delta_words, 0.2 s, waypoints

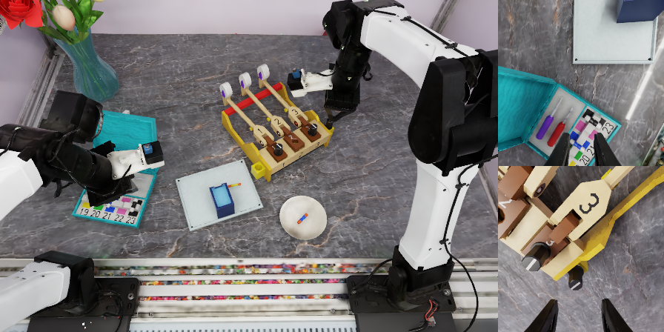R 204 601 509, 0 100 2, 16 -2 99, 41. L -228 599 315, 26 93 27, 34 17 -93, 22. Camera 709, 1 86 51, 100 -1 0

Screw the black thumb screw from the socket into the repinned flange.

R down 8 near 3 tipnear 1 close 1 L tipaway 0 open 1
